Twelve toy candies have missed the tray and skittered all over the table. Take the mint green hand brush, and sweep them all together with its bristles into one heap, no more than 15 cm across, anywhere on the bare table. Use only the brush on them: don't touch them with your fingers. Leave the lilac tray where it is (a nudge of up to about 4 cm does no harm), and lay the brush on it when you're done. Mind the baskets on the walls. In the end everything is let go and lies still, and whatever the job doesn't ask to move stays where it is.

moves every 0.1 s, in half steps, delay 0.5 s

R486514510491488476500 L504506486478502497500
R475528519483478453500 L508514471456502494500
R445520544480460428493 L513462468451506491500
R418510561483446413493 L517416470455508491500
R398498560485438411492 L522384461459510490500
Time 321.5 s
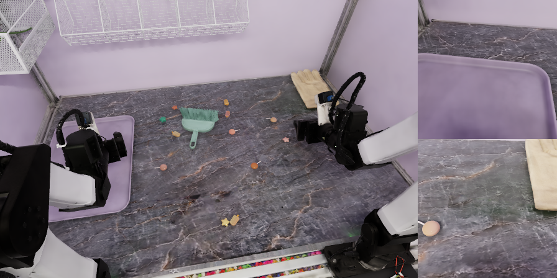C548 R581639394488542590599496515091 L421631370471533590595501531091

R395496551487438413495 L526382445459512490500
R393500537486438415493 L530390422457512490500
R393504527488438417496 L532390406457512490500
R393508512488436417494 L535394384459512490500
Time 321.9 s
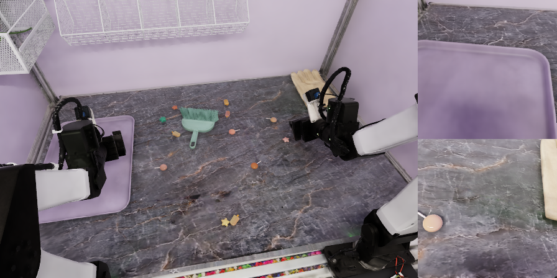C548 R576640399486549586594478528087 L421626369472545585596503530091

R393510502490434420500 L537394370461514490500
R394510490490434420494 L540408352461514488500
R397512483489432422500 L542416342463512488500
R403516471489432424494 L543430331463512488500
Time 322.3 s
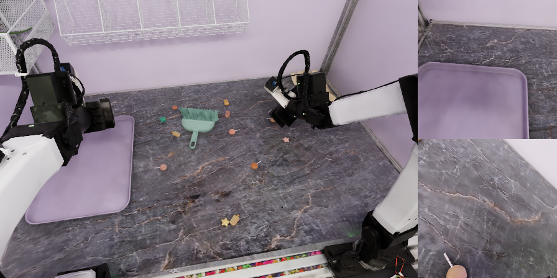C548 R557635411480557580565447554078 L424599365478554581597502525091

R409522462489430424495 L546440325465512489500
R414528451489430424493 L529428375489506494500
R417530443489430424495 L513414425510502501500
R425532434487428425494 L503446466512500502500
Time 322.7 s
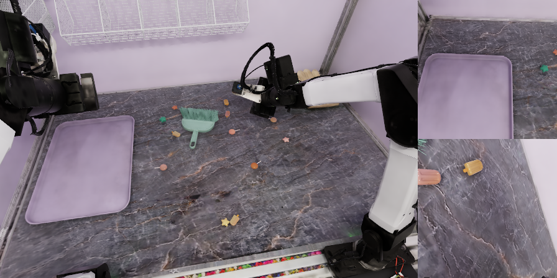C548 R540633414476565573527433569072 L428578353484561577598501520091

R434534429487428425500 L500474486506500501500
R445538423485428427494 L499498490
R452544416485426427500 L501500494
R461550409483426427494 L501498496
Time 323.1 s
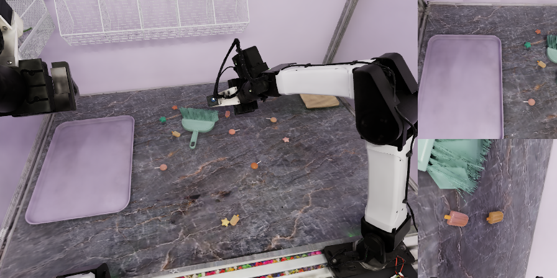C548 R520632411475574562473433570063 L434559330489566574599498516091

R467552406483426427500 L501496496
R456540427489444450494 L501496496
R445528449496464473495 L500496498
R468520471496480487500 L500496498
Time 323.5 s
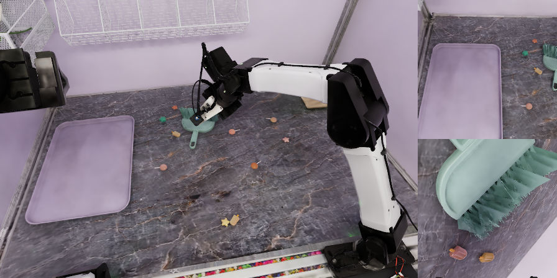C548 R505633403479583552433449554056 L434553327489563577599498516091

R490514486497490491500
R507512491497496491500
R507512491495496491500
R509512493495498491500
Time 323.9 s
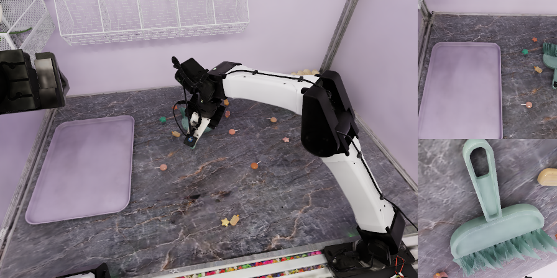C548 R494637393485589543409471529049 L434554327489563577599498516091

R509512493495498491500
R507512493497498493500
R507510495497500493500
R505508497
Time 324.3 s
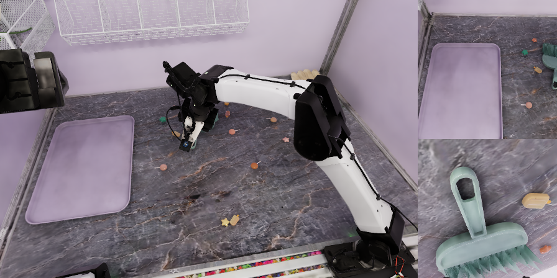C548 R490638391484589542407472524048 L434553327489563577599498515091

R504506499
hold
R500496502
R498496502
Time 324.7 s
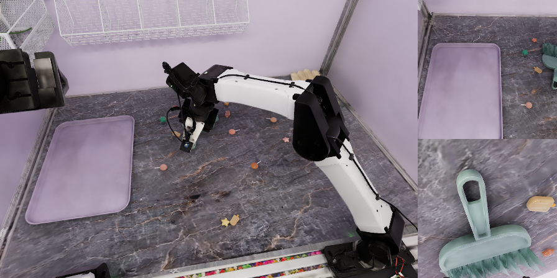C548 R490639390485590541406474523048 L434553327489563577599498515091

R498496502
R498496502
hold
hold
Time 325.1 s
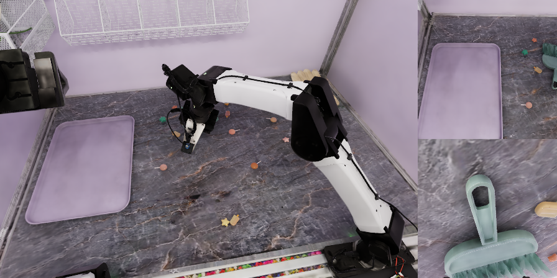C548 R491640390487591540406477523048 L434553327489563577599498515091

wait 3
R487524516501500504500
R473548532501498506500
R479572535498500502500
R487586530495502495500
R503572523495502495500
R505552521495502495500
R504524513
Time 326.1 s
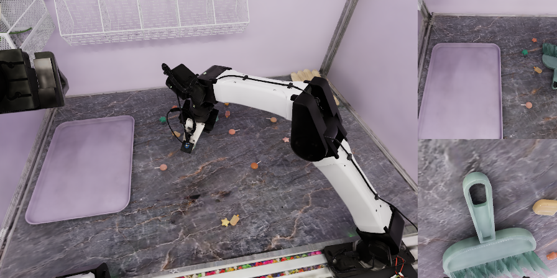C548 R491640391487591540406476523048 L434553327489563577599498515091

R502520510
R510520501496500497460
R510520499496500497460
R510518499496500499473
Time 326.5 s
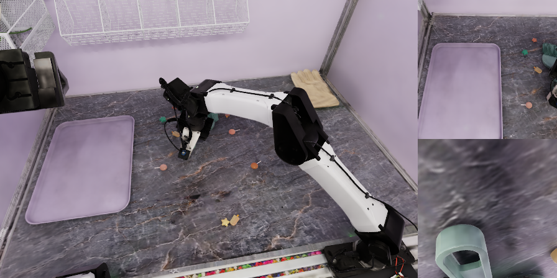C548 R488653394490592539405479524048 L434553327489563577599498515091

R508518499496500499480
R510516499496500499480
R510514498494500497480
R510514498
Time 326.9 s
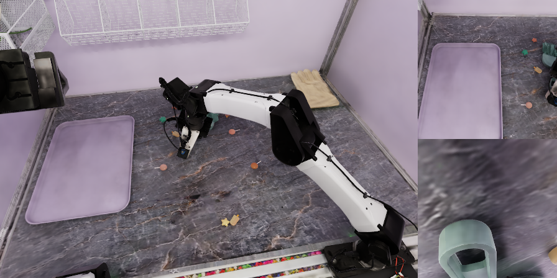C548 R488654396489591540406478525024 L434553327489563577599498515091

R510514498
R509514497
R509514497
R509514497
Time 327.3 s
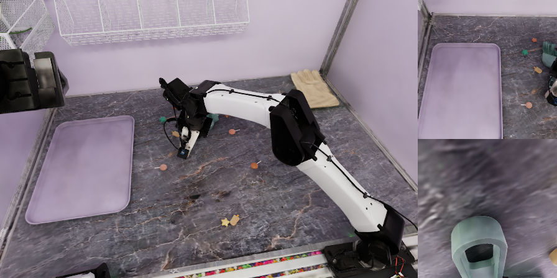C548 R487654396489591540406478524021 L434553327489563577599498515091

R509514497
R509512497
R508512499
R510476487498500502490
R509440477501500506490
R505406482508508517490
R495370493516516529490
R477344533531538551490
R459326573544556571490
R458326593547566582490
R471336599544570583490
R488346595538570583490
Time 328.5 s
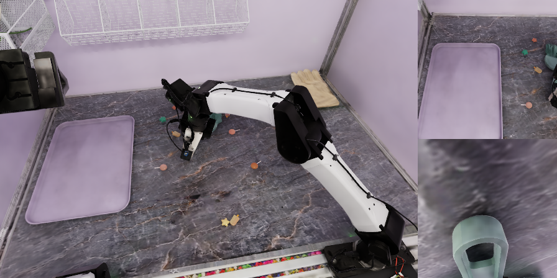C548 R491653393491592538405480526021 L434553327489563577599498515091

R495342590536568584490
R498334585537566588490
R500328581539564591490
R505326576539564593490
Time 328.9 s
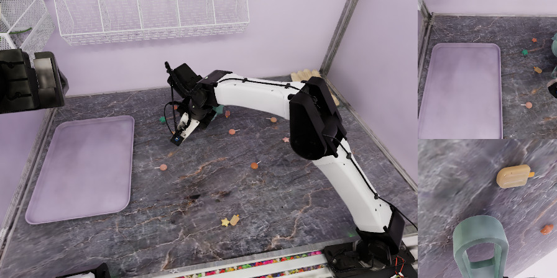C548 R488639400480583553421455541021 L434553327489563577599498515091

R509326574539562595490
R520330570536562596490
R527334567536560598490
R533336562536558600490
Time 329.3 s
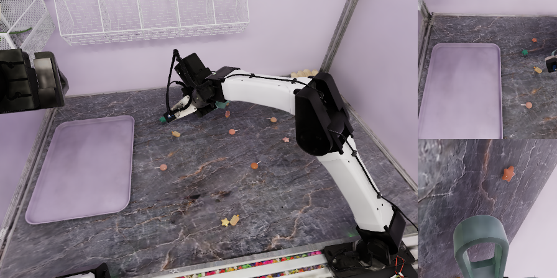C548 R489632411477570567453431556021 L434553327489563577599498515091

R536338558537556603490
R540344555537554605490
R543346551539554605490
R550354546539552607490
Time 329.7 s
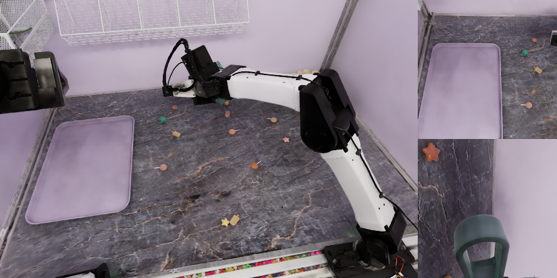C548 R491623421479556580494418556021 L434553327489563577599498515091

R552360542541552607490
R557372539540550609490
R561380537540550609490
R564396534542548609490
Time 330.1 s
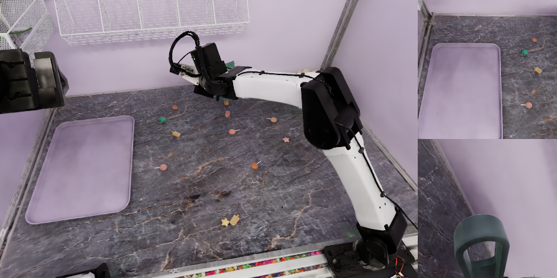C548 R497619430484543589537419546021 L434553327489563577599498515091

R568414532540548609490
R569436528541546607490
R571456527541546607490
R560496519529536577490
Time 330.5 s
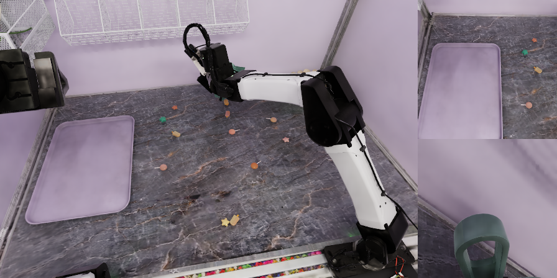C548 R505616436494532595574438526021 L434553327489563577599498515091

R548534515515526549490
R527520506510516530490
R510490503513510522490
R500456500517506519490
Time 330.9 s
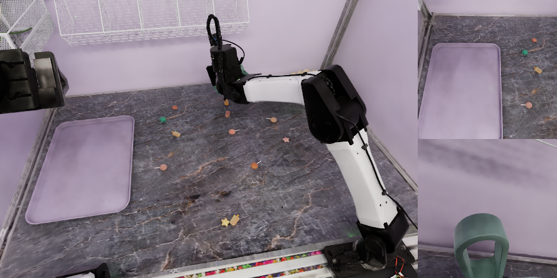C548 R515614442505521598596472501021 L434553327489563577599498515091

R496444499520506517490
R496444499518506517490
R496444499518506517490
R498448500516504515490
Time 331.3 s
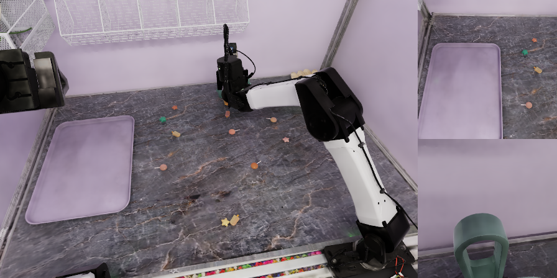C548 R523624444514522596599489489021 L434553327489563577599498515091

R498452502514502512490
R498458502511502508490
R498466500507500505490
R496472499506500503490
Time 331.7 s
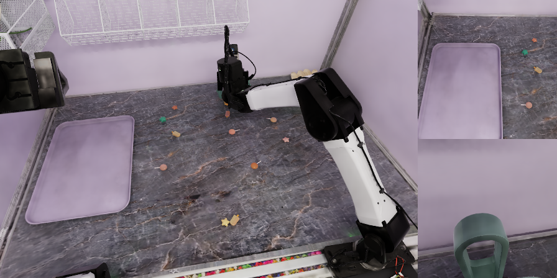C548 R523624444515522596599491487021 L434553327489563577599498515091

R496476499
R496478499
R496480497
R496482499
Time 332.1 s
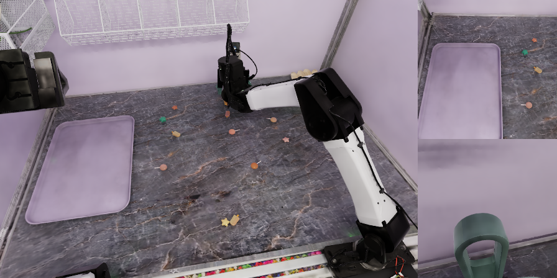C548 R523621445516518597599496485021 L434553327489563577599498515091

R496488499
R496496499
R496504499
R496506497
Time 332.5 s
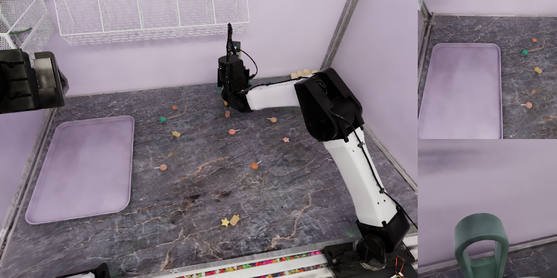C548 R524620445516517597599497484021 L434553327489563577599498515091

R498506500
R498506500
R500506500
R500506500
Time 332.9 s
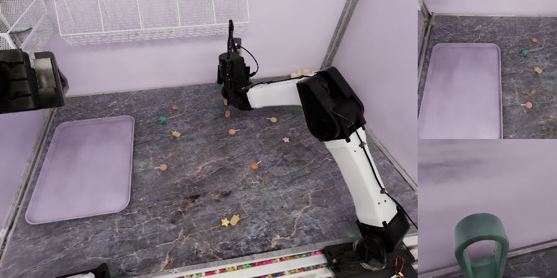C548 R523618445516516597599499484021 L434553327489563577599498515091

R500506500
R500506500
R527522484502544500490
R553538469506590501490
R518546487509564507490
R479578505507520509490
R485620504492498497490
R495628505489496494490
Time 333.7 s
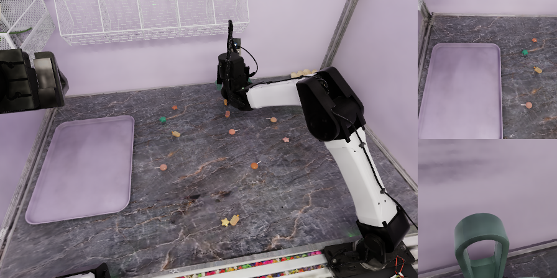C548 R523617445517515597599499483021 L434553327489563577599498515091

R505624468477502491490
R512624435465506489490
R507608398461506490490
R499564370464506495490
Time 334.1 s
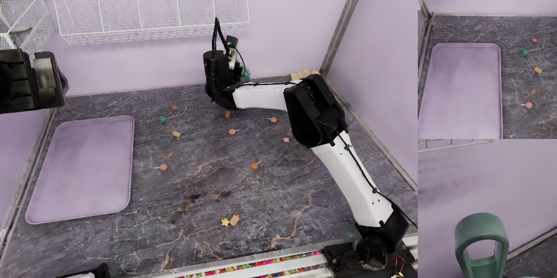C548 R522614443538508592592508462021 L434553327489563577599498515091

R500500500500500500490
R500500500500500500490
R499502534508500501490
R520540517495502493490
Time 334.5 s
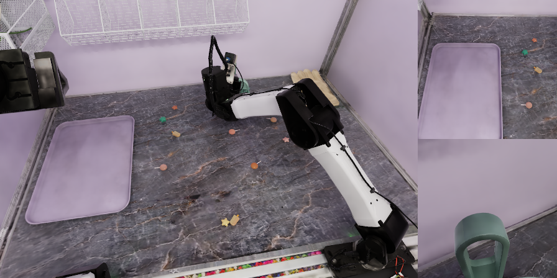C548 R522627440538514591592503461020 L434553327489563577599498515091

R517556511491502491490
R511556508491500491490
R509556507491500493490
R511558508491500491490
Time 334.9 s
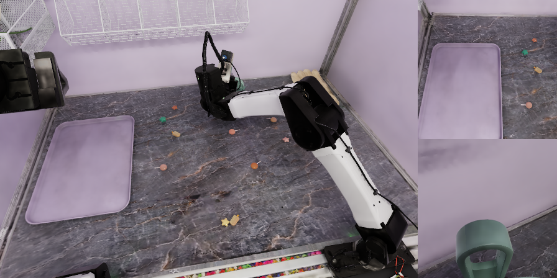C548 R518621436536514592592508463020 L434553327489563577599498515091

R509556507491500493490
R509546505491500493490
R506528501495500495490
R500508498
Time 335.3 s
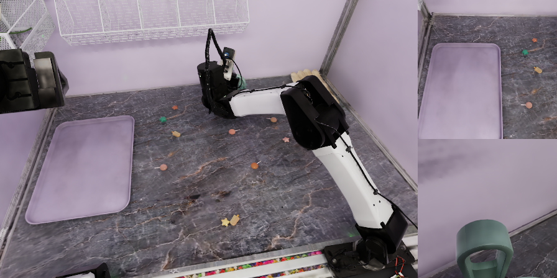C548 R519620437537513592592509462020 L434553327489563577599498515091

hold
R498496498
R498496498
R498496498
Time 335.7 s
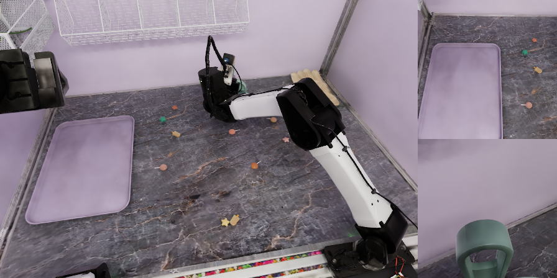C548 R520626438537514592592504462020 L434553327489563577599498515091

R498496498
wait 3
R499506482493502495490
R499514465487504490490
R495514449483500493490
R490518434478498497490
R486522419474494498490
R483524413470492498490
R484528403466488497490
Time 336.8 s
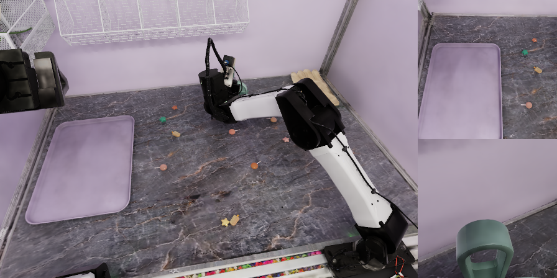C548 R521628437538515591592502462020 L434553327489563577599498515091

R485530395464486499490
R487532383462484498490
R488532375460484498490
R489532369458482498490
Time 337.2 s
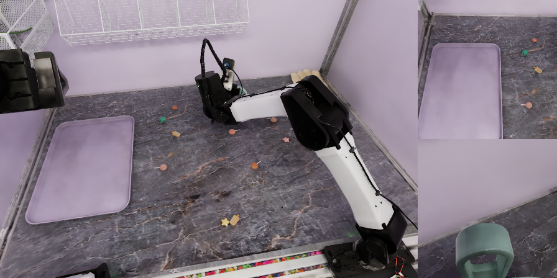C548 R520628429537521591593501462020 L434553327489563577599498515091

R491532367458482496490
R498530366458482496490
R500528366460482494490
R506526367465484493490
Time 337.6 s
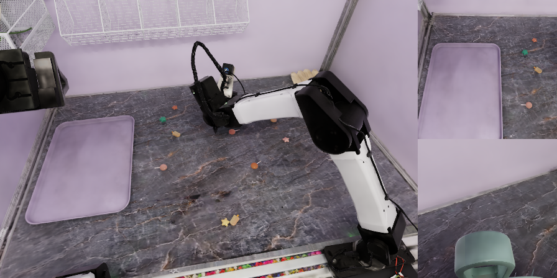C548 R517628415531533589595500468020 L434553327489563577599498515091

R507526368467484493490
R511526368469484491490
R515526369469484491490
R519520371473484490490
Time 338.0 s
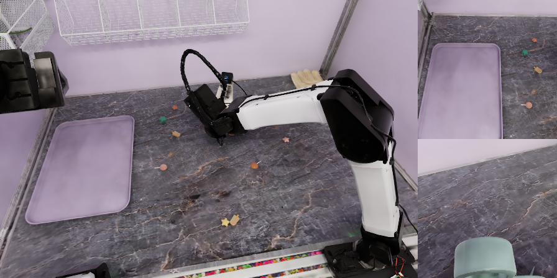C548 R514627397522546586597498477020 L434553327489563577599498515091

R525518374477486491490
R528512379485488490490
R533506386493490491490
R539506388498492490490
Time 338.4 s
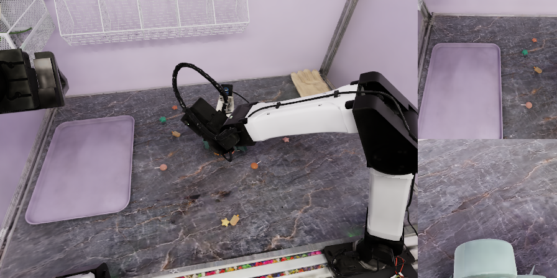C548 R512627379513555582599497486019 L434553327489563577599498515091

R545504389498494490490
R545500404499500490490
R547498416501506490490
R537496443501504492490
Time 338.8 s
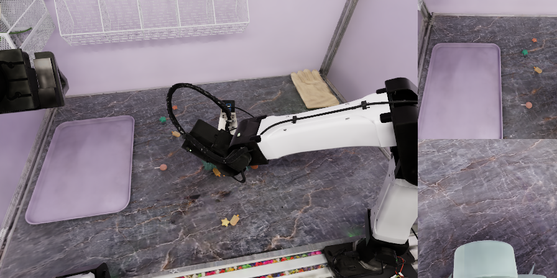C548 R512628360505560579600496496019 L434553327489563577599498515091

R526494463501500492490
R512470500500494488490
R504446527500488484490
R490432537496484487490
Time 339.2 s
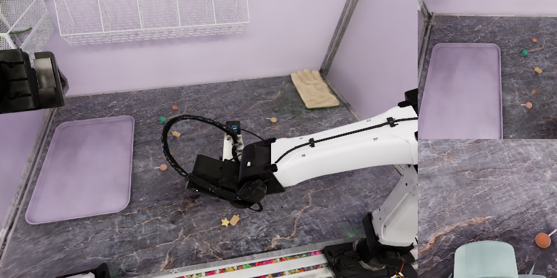C548 R514628343501561579600496502019 L434553327489563577599498515091

R476422541495484495490
R428434548490470502490
R387452552485456504490
R363474565482448499490
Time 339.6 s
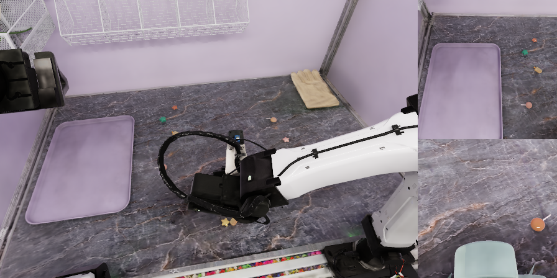C548 R514627338501561579600494504019 L434553327489563577599498515091

R352494571481444493490
R355506567484444487490
R361504564488444486490
R351488561501444496490
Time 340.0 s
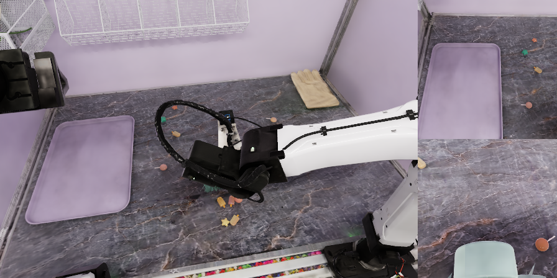C548 R509619345495565576599493513019 L434553327489563577599498515091

R345476562508442503490
R339464561520438513490
R331452564529436524490
R370468560525452524490
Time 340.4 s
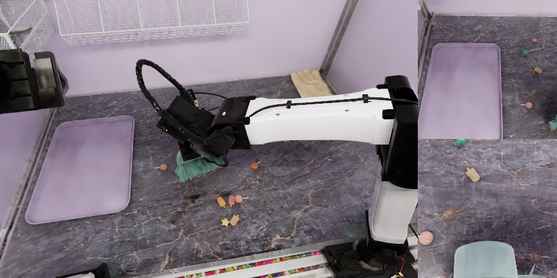C548 R488619358480572566593493536019 L434553327489563577599498515091

R404482559519470521490
R446488538512484516490
R466484523508490511490
R478476511504494511490
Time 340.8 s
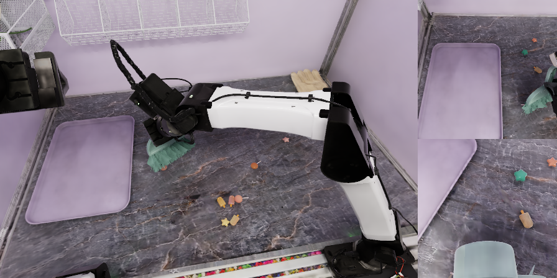C548 R465618368462571560580493559019 L434553327489563577599498515091

R481470507504496511490
R481472507504498511490
R482476510504498511490
R487482508503500509490
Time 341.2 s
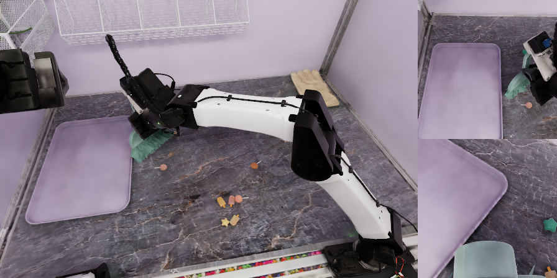C548 R453620376449564557571493570019 L434553327489563577599498515091

R491490507501500506490
R497498506
hold
hold
